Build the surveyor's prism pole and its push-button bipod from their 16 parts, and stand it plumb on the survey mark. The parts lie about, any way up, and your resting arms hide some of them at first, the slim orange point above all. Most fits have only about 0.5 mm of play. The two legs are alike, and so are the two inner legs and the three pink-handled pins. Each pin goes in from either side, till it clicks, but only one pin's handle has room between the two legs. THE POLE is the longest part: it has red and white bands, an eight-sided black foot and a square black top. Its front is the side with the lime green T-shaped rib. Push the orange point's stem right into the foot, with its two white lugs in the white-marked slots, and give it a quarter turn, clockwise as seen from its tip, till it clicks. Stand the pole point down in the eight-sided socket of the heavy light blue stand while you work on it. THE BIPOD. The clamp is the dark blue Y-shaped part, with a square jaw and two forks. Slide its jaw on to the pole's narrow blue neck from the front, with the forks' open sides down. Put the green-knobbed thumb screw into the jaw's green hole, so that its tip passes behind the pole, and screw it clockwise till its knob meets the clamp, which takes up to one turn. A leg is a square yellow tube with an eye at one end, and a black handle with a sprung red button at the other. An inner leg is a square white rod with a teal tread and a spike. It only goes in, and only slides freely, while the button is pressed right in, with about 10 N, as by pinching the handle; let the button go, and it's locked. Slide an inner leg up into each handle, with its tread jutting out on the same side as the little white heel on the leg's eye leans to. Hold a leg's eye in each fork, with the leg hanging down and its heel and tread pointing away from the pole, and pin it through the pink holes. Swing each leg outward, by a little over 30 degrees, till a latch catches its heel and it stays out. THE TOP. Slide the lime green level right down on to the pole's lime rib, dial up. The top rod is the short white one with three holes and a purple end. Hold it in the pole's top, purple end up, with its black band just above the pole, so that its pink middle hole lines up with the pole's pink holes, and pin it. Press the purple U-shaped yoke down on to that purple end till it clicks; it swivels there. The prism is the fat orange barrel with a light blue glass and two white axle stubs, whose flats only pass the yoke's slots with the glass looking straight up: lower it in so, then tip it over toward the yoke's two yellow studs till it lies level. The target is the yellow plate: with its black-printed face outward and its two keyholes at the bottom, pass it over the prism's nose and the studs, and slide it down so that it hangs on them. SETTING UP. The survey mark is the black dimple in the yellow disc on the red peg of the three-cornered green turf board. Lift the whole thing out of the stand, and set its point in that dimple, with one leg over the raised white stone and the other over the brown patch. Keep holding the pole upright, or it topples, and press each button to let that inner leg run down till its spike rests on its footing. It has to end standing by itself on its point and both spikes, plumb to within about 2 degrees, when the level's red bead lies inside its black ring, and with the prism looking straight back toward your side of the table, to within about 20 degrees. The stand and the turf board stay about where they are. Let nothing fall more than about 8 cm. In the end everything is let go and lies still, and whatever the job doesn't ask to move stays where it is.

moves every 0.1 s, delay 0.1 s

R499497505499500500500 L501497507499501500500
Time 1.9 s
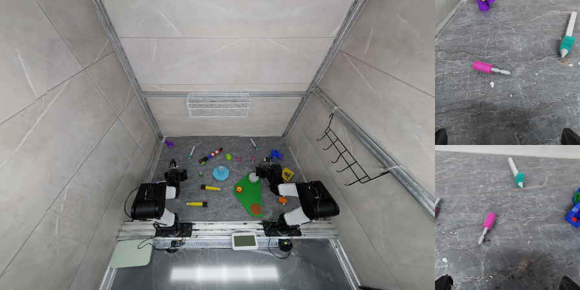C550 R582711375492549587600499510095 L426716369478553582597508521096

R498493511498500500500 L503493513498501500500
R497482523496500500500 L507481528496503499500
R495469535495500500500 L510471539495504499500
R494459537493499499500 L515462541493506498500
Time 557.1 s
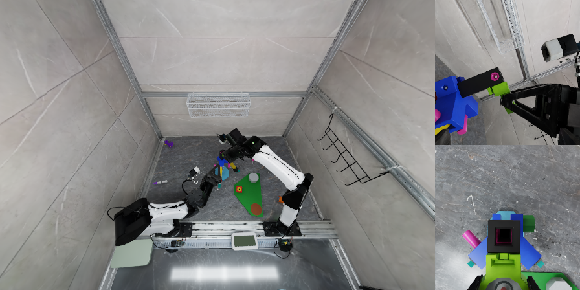C550 R514661362468586540578501562038 L498661344538485591530409473091

R503512496496499496490
R503511496496499497490
R503511496496499497490
R503511496496500497490
R503511496496500497490
R503510496496500497490
R503507497497500498490
R501503499
R500500499499500500490
R501502499498500499490
R502504498497499498490
R502506498496499498490
R502508497496500497490
R502509497496500497490
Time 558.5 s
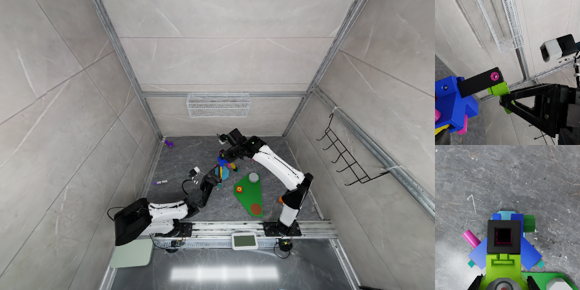C550 R514661362467586539578501563038 L498661344538485591530409473091

R502510497496500497490
R502510497496500497490
R502510497496500497490
R502510497496500497490
R502510497496500497490
R502510497496500497490
R502510497496500497490
R502510497496500497490
R502510497496500497490
R501501499498500498490
R499493501500500500490
R499493500500500500540
R500494500500500501540
R499493501501500501536
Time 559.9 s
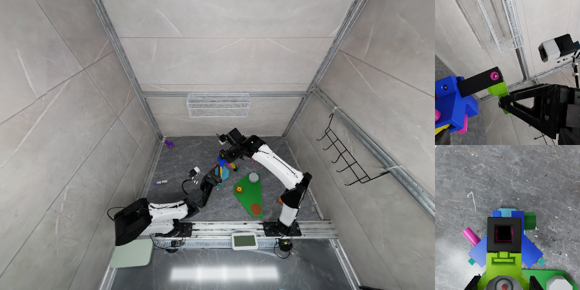C550 R515664359472590533577501564074 L498661344538485591530409473091

R493484510506501505505
R491479513509502507500
R489477516510502508500
R489477516510502509500
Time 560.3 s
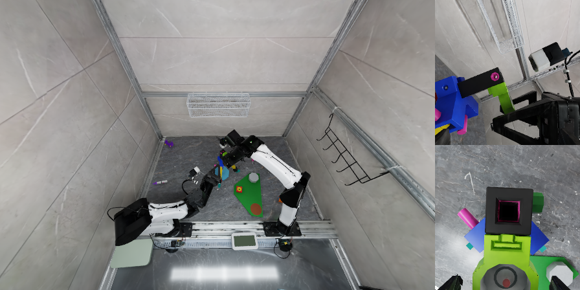C550 R517666358474592530577501564078 L498661344538485591530409473091

R489478515510502508500
R492482513508502507500
R495486509506501505500
R497490505504501504500
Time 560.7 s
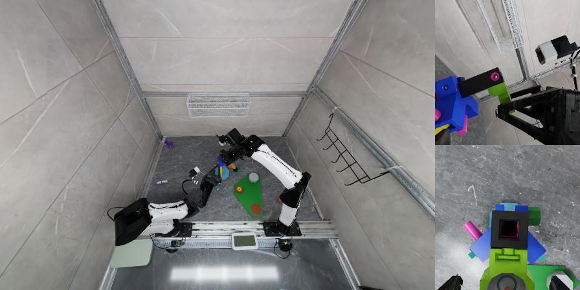C550 R514662361469588535577502564078 L498661344538485591530409473091

R500493502503501502500
R501495500
R502497499
R502498498
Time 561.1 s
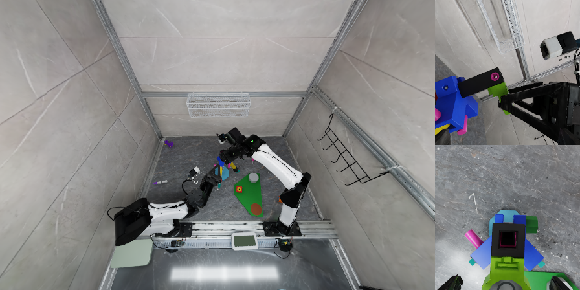C550 R513661362467587538577502564078 L498661344538485591530409473091

R502500498
R501502498
R501503498
R501504499
